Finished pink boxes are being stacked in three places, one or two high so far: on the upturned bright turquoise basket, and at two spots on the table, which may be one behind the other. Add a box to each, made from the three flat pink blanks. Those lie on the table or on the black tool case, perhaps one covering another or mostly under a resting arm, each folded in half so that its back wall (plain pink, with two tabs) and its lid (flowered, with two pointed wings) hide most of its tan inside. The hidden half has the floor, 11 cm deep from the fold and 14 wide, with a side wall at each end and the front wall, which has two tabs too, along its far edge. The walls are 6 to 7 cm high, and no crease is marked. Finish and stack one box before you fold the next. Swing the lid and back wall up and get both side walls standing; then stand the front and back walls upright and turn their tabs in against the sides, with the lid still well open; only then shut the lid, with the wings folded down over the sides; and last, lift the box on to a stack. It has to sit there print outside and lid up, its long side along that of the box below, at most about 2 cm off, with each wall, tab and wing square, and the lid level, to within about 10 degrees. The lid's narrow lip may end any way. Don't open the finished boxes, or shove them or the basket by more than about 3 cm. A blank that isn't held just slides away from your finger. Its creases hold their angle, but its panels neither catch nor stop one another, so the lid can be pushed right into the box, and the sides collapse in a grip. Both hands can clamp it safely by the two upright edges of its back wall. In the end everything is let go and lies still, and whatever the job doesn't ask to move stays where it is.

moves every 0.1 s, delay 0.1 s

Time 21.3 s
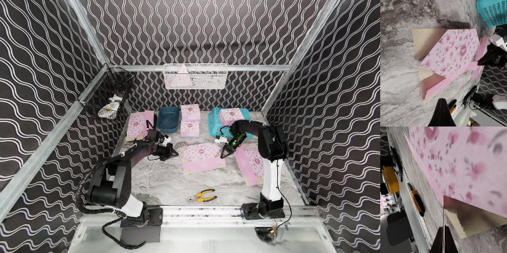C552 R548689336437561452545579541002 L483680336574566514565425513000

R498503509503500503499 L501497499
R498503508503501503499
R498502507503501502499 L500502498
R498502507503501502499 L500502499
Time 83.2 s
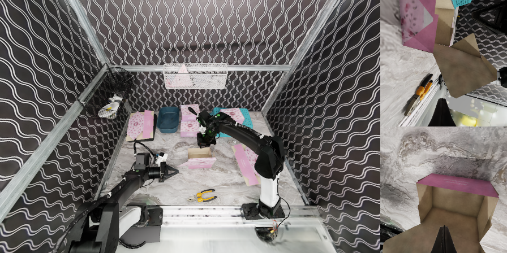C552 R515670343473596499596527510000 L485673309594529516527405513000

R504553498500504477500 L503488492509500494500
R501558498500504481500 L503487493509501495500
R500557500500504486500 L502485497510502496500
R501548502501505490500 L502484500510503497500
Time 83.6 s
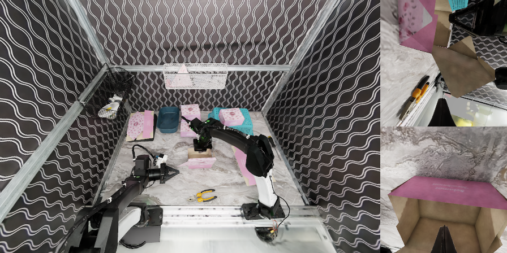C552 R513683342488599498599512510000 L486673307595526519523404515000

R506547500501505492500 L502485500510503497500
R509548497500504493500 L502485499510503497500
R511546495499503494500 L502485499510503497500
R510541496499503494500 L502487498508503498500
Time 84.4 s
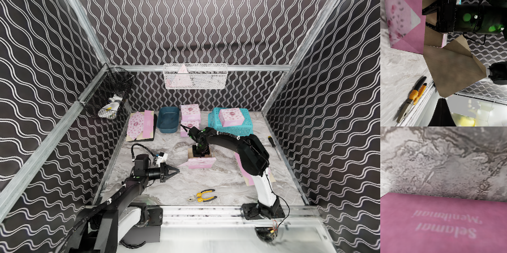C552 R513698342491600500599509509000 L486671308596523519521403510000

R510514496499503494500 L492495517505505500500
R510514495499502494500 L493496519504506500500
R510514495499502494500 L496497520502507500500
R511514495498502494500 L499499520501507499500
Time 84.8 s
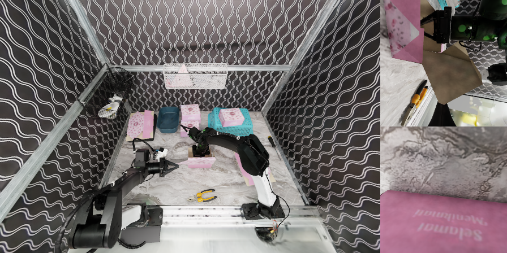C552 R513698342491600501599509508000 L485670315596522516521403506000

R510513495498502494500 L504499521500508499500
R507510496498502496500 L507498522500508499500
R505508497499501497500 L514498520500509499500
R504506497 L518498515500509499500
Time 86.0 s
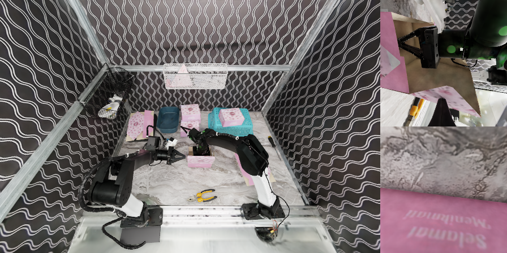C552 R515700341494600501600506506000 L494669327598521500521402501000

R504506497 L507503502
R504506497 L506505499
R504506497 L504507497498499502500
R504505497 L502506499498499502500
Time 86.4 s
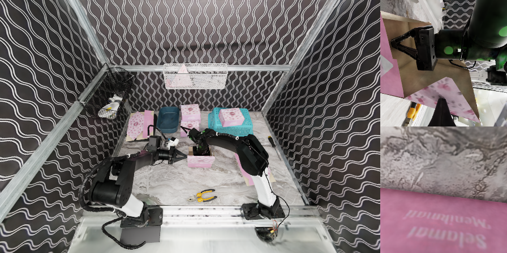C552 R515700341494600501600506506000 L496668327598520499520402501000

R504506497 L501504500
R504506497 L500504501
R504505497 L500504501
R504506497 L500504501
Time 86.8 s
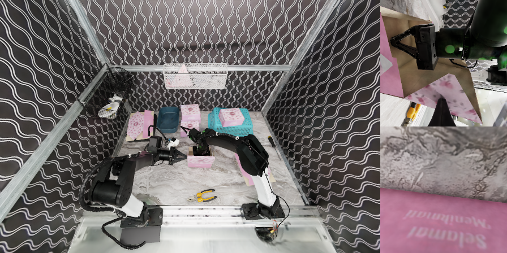C552 R515700341494600501600506506000 L496669326598520499520402502000

R504506497 L500504501
R504506497 L499503501
R504506497 L499503501
R504506497 L499502500
R504505497
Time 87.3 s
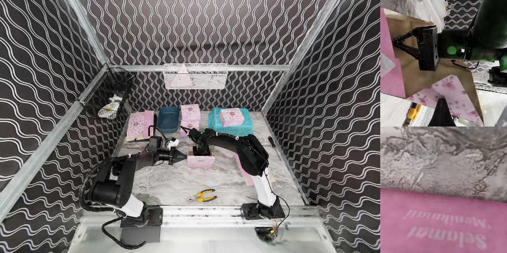C552 R515700341494600501600506506000 L496669327598521500521402502000

R504506497
R504506497
R504506497
R504506497
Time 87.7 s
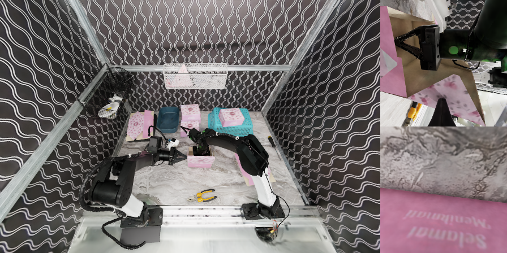C552 R515700341494600501600506506000 L496670326598521500521402503000

R504506497
R504506497 L494491509501503506500
R504506497 L489483517501507512500
R504506497 L493472525501506515500
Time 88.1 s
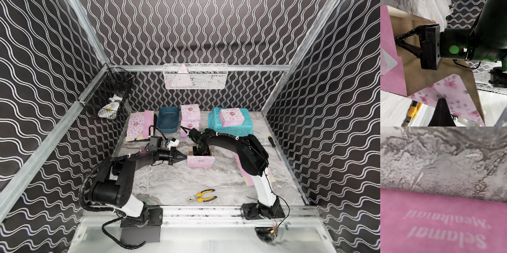C552 R515700341494600501600506506000 L496668328597524499524403502000

R504506497 L497474519498504516500
R504506497 L510489505492502512500
R504505497 L520499504491501508500
R504506497 L519513498491501505500
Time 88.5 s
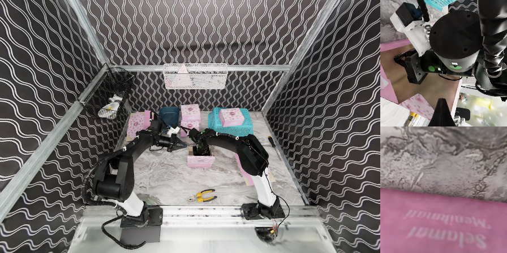C552 R515700341494600501600506506000 L497657337594535497535407494000

R504506497 L510519499493499503500
R504506497 L502518502496498501500
R504506497 L499519503497498501500
R504506497 L499518506497498500500
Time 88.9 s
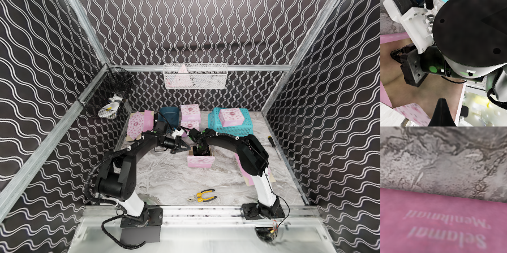C552 R515700341494600501600506506000 L501661335592538494538407498000

R504506497 L499518508
R504506497 L499517510
R504506497 L499515511
R504506497 L498513509
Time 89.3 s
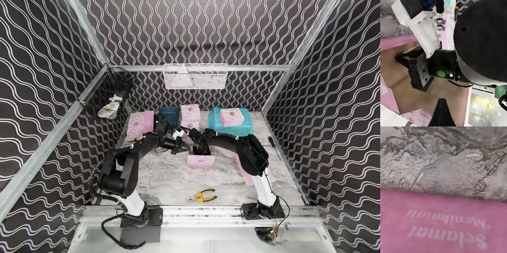C552 R515700341494600501600506506000 L501665337592538494538408498000

R504506497 L498511510
R504506497 L498509510
R504506497 L499507511
R504506497 L499506511
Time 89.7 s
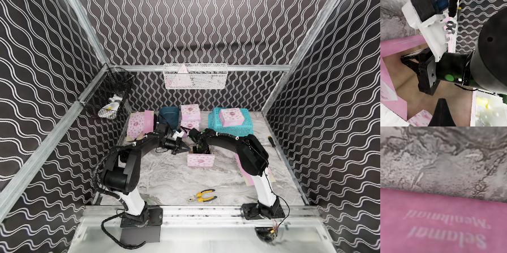C552 R515700341494600501600506506000 L501668338592538493538408500000

R504506497 L499505511
R504506497 L499503510
R504505497 L499501509
R504506497 L499500508
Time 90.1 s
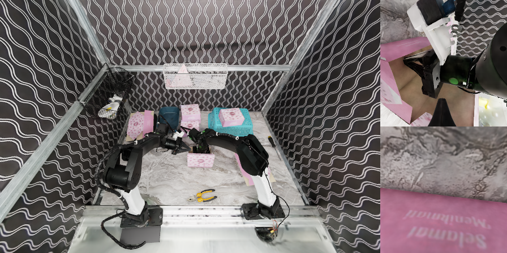C552 R515700341494600501600506506000 L501669339592538493539408501000

R504506497 L499500508
R504506497 L499500508
R504506497 L499500508
R504506497 L499500506
R504506497 L499500504
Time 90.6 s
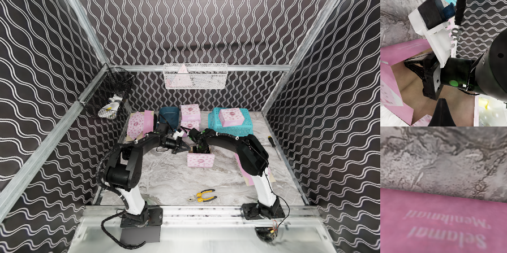C552 R515700341494600501600506506000 L501670340592538494538408500000

R504506497
R504505497
R504505497
R504506497
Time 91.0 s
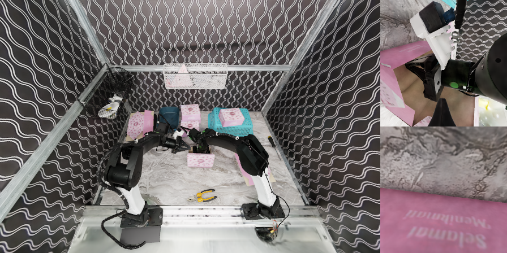C552 R515700341494600501600506506000 L501670341592538494538408500000

R504506497
R507493497498503498500 L490491501500493499500
R510481496498505498500 L479484502500486498500
R510469498498508498500 L475479494501479497500
R510458500499509499500 L476474487502476497500
R506444504501507501500 L487476483504478497500
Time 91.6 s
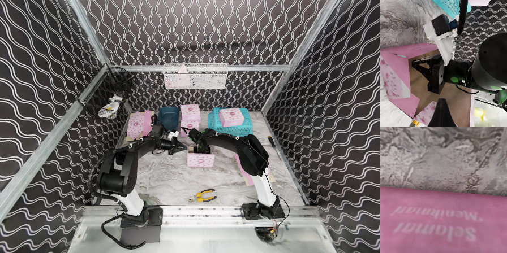C552 R517699340497600498600503502000 L495668340593537506536407508000

R502434506503505504500 L492481485504480498500
R503428505503503506500 L494487487503481498500
R504441503503501505500 L497491493502485499500
R505444508502504507500 L497493491502485499500
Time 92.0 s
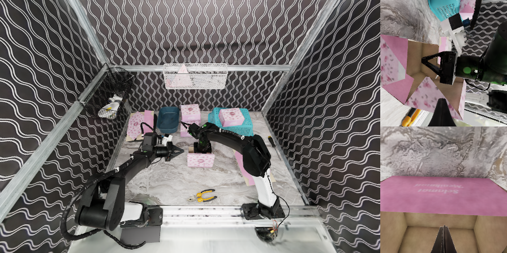C552 R516687340497600499600503498000 L491663333591534524532406513000

R504445512501506508500 L497494487502485499500
R502440518501508511500 L496497479502483499500
R501449514501506510500 L496495485502486499500
R513462513500507511500 L495495485503484499500
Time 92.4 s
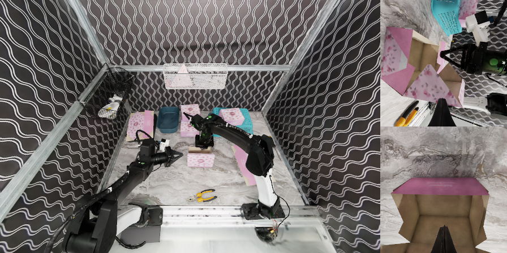C552 R517673345491600502599509493000 L491662327588533535529406516000

R525473514500509512500 L493498482502481498500
R526475514501509513500 L492502479501481498500
R531470514504509515500 L495497489502481498500
R530467510507508517500 L498495500501480498500
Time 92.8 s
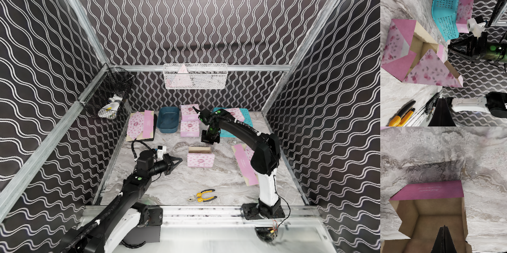C552 R527671349488599500598512482000 L490661319583530546525405517000

R533469505507507518500 L500498503499479499500
R521472504507504515500 L497500504499482499500
R521473508508504516500 L500497508500480498500
R524475509508504516500 L506497510499479498500
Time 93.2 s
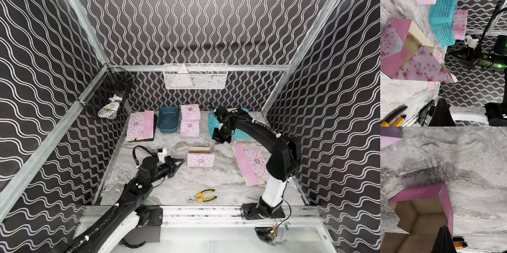C552 R539667349479598504593522471000 L493658318577529556522404520000

R532476505508505517500 L514493511500478498500
R522474507508503514500 L506491513502481498500
R509476504514504514500 L508486517504475496500
R498480500518505514500 L515483517506471495500
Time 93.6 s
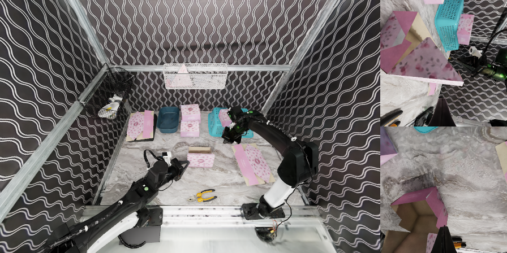C552 R550665350471595509588530462000 L499661317570534563522406527000

R498486488521509516500 L528481513507469493500
R498482487524512517500 L527481516508466491500
R496480488527514518500 L518483522508469491500
R496479492527515518500 L513480524508476490500
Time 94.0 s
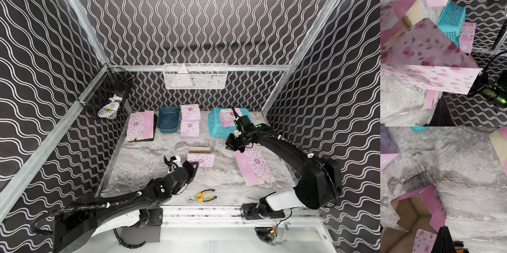C552 R553668341465591522581542459000 L512664317557536574520407530000

R497481494527517517500 L504478528507483490500
R498482496527518517500 L498479529506488492500
R491483504527518517500 L494481529505492493500
R485483512527518517500 L494483530504494495500
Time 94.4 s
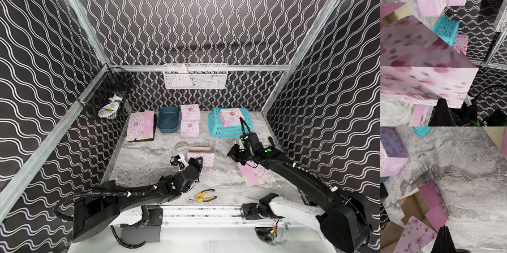C552 R553671331461581544570557457000 L516661324547531582512405529000

R480484517527519517500 L496480521504497496500
R479485517527520517500 L498477512504499497500
R480483515528521519500 L507477517503500498500
R481479515529522520500 L514478526
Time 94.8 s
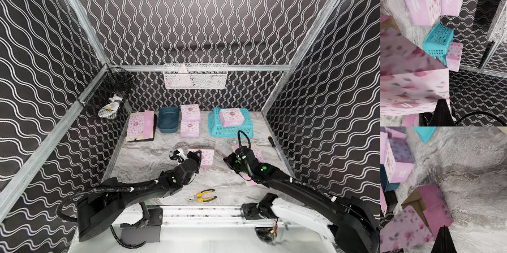C552 R548678328463570561561568459000 L515658332545528585507404528000

R487472517524519518500 L512483523
R486473516524520519500 L504496512
R484475513525520520500 L496503501
R484493506520515517500 L495503500
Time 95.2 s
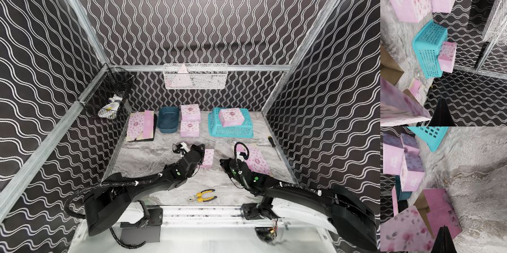C552 R544681328468555577550579465000 L519653338546526585505404527000

R489498506516512516500 L494502499
R492485511513510517500 L495502499
R490482512512507516500 L495502499
R488483511510504515500 L494502499
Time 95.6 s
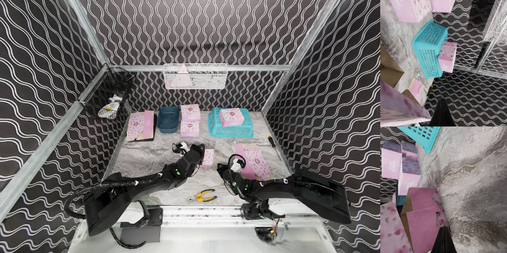C552 R543689327474547584546583468000 L519653338546526585505404527000

R491488509508503512500 L495502499
R493490507506502510500 L496502499
R493488506507501510500 L497499500
R494490505506501509500 L497497500
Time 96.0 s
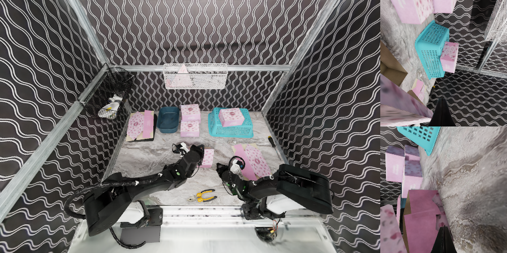C552 R542691328474544586542585469000 L519655338546527584507404527000

R495492504505501508500 L498496500
R494490505505500508500 L498496500
R493489505506500508500 L499495500
R494491505505500507500 L499496500
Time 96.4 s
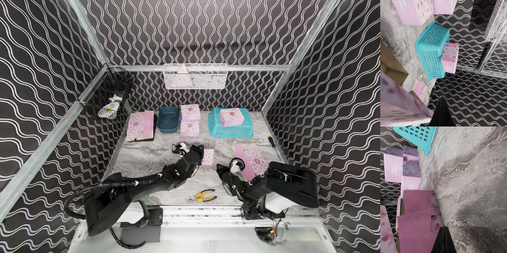C552 R543694327474543586541586470000 L518655338545527585507404527000

R494491505505500507500 L500497500
R493487505505500507500
R493486505505500507500
R493484505505500507500
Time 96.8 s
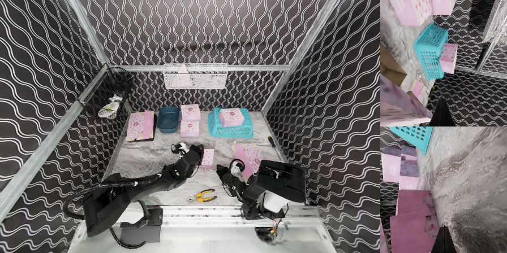C552 R543696327473542587540587470000 L518654338545527585507404527000

R494485505504500506500
R495487504504500505500
R495487504504500505500
R495488504503500504500
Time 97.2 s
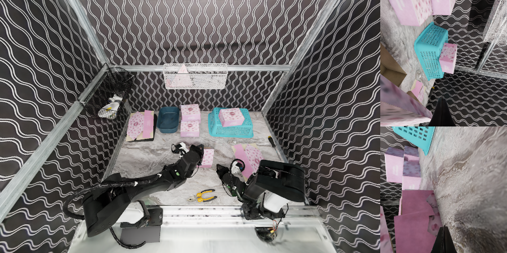C552 R542695328472540587538588471000 L518654338545527585507404526000

R497491503503500502500
R498494503
R498496502
R499497502
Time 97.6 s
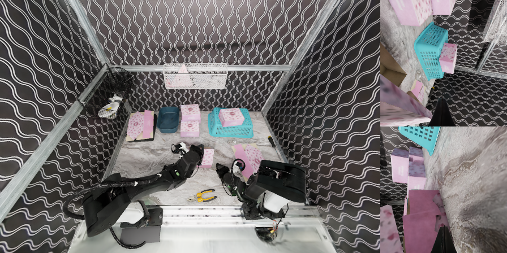C552 R541693328471538588536590473000 L518654338545527585507404526000

hold
hold
hold
hold
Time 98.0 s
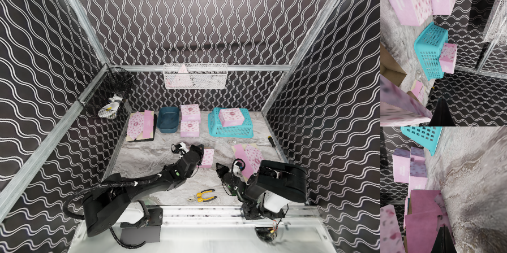C552 R541692328471537588536590474000 L518654338545527585507404526000

hold
hold
hold
hold
hold
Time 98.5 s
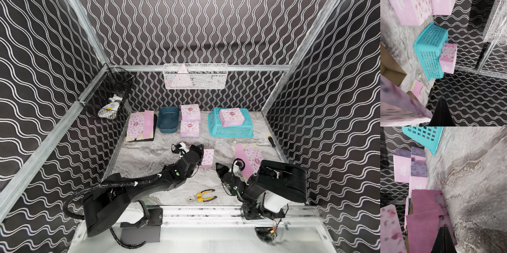C552 R541692328471537588536590474000 L518654338545527585507404526000

hold
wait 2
L501505503
L502510506
L502516510498501500500
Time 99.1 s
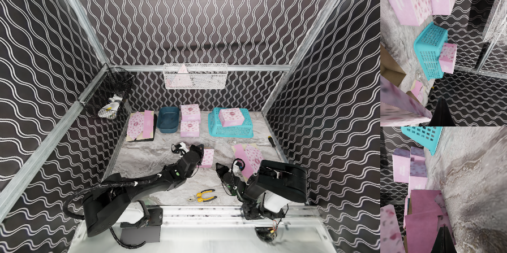C552 R541692328471537588536590474000 L518653338545526585506404526000

L500525512495501501500
L500527515492501502500
L502525516490501501500
L504524518488502501500
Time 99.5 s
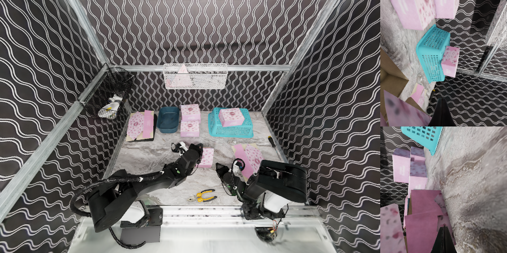C552 R541692328471537588536590474000 L517658342544528585506404529000

L505524520486502501500
L504528520485502501500
L504532519484502501500
L504535515484502501500
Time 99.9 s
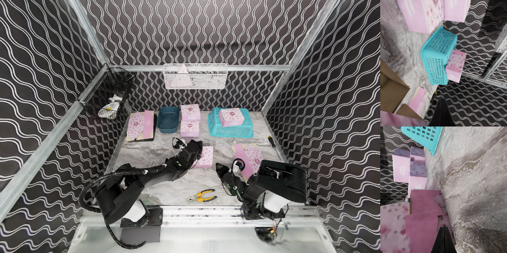C552 R541692328471537588536590474000 L517662349544536582505407537000

L503534512484502501500
L503528508487502501500
L503525507488502501500
L503523506489502501500
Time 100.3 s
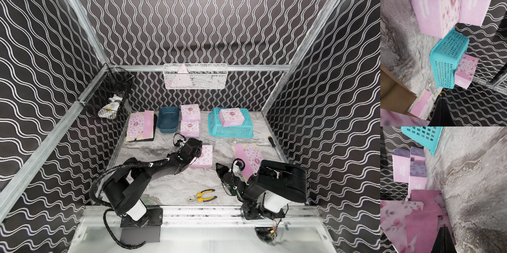C552 R541692328471537588536590474000 L518668353545545578506412547000

L502522506490501501500
L501521505491501502500
L501521505491501502500
L500520505491501502500
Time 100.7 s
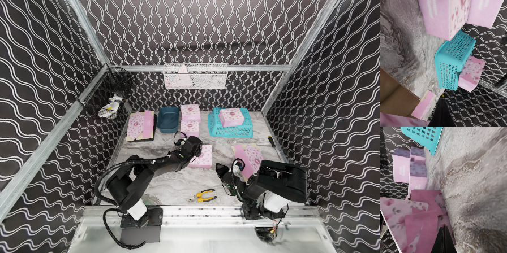C552 R541692328471537588536590474000 L518671355545549574506415552000

L500520506491500501500
L500517504493500501500
L500515503494500501500
L500513501495500501500
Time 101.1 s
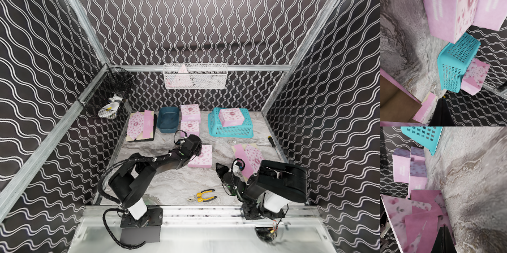C552 R541692328471537588536590474000 L518673356545552572506417556000

L500512502495500501500
L500512502496500501500
L500512502496500502500
L500510501496500501500
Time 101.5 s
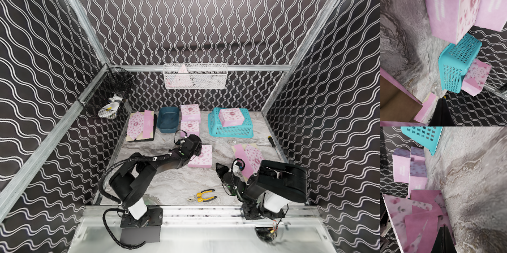C552 R541692328471537588536590474000 L518674356545553572506418557000

L500506500
L500502500
hold
hold
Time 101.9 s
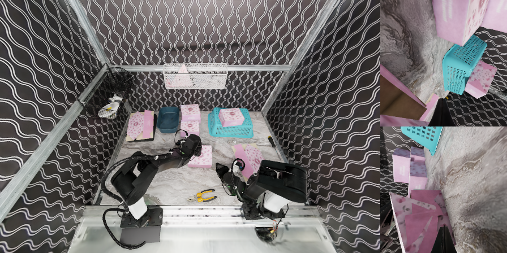C552 R541692328471537588536590474000 L518676356545556570507420560000

hold
hold
L493500487499501506500
L487501474497502512500
L485494465495503518500
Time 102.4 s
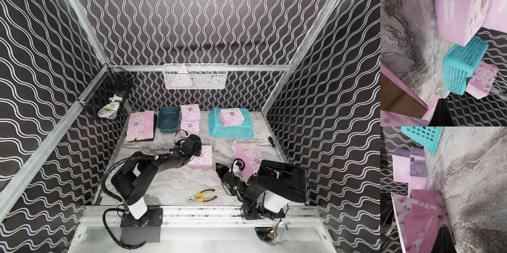C552 R541692328471537588536590474000 L518677355544558569509421561000

L483484461496503521500
L493487475497503517500
L501494494499501512500
L501506504500500508500
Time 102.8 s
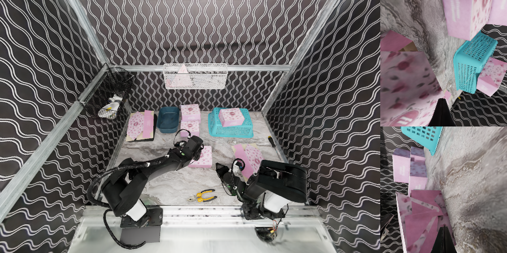C552 R541692328471537588536590474000 L516673347538566565521426564000

L498518505500500507500
L495523504500500506500
L496519505501500504500
L496515505502501503500
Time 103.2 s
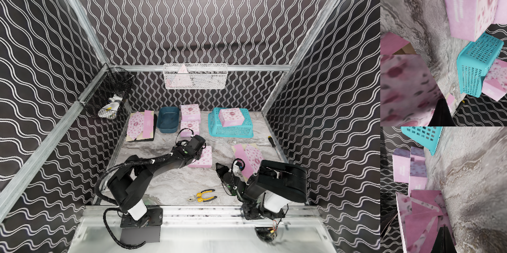C552 R541692328471537588536590474000 L517677349535569563524428565000

L495513504503500503500
L494511501502501503500
L495510499502501503500
L493501497
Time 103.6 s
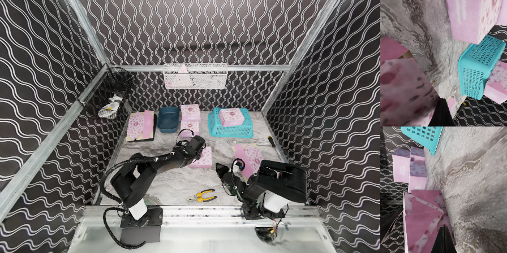C552 R541692328471537588536590474000 L517680350535568564524427564000

L492494495
L492483495
L492472494
L481466490506498499514
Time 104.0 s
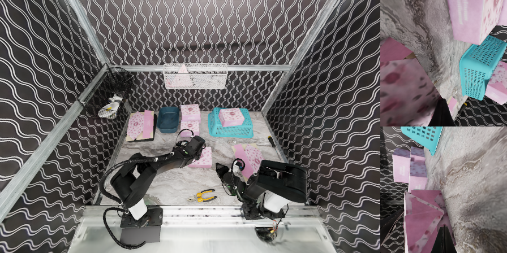C552 R541692328471537588536590474000 L516680349534570563526429565000

L471463487511497495508
L469473487511496495506
L466488484511496496500
L467495482512496495505
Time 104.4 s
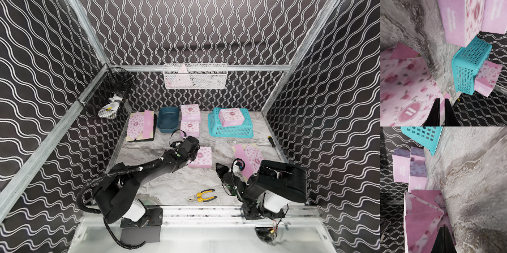C552 R541692328471537588536590474000 L509671346536564568520424561008

L463499477513495495505
L473492486512496495500
L477489488514495494507
L476492485515495493507
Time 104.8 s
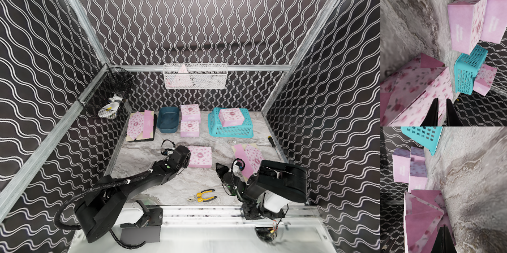C552 R541692328471537588536590474000 L499673339536557574514418556015

L469501477515495493500
L478511481516494491506
L490515489518493490506
L498510496516494490500
